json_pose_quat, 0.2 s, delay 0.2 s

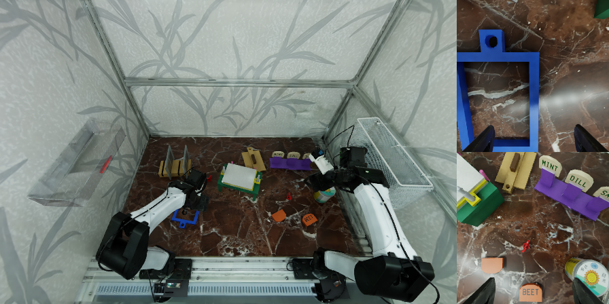R 290 -293 232, 51 25 -82, 44 -90 0, 72. L 247 203 67, 23 -4 -97, -18 -98 0, 76. Camera -115 62 886, 64 -1 -77, 0 -100 1
{"right": {"position": [0.290, -0.293, 0.232], "rotation": [0.069, -0.930, -0.216, -0.290], "gripper": 0.072}, "left": {"position": [0.247, 0.203, 0.067], "rotation": [0.010, 0.989, -0.090, 0.118], "gripper": 0.076}}

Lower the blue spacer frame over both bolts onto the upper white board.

{"left": {"position": [0.247, 0.202, 0.066], "rotation": [0.009, 0.989, -0.091, 0.116], "gripper": 0.072}}
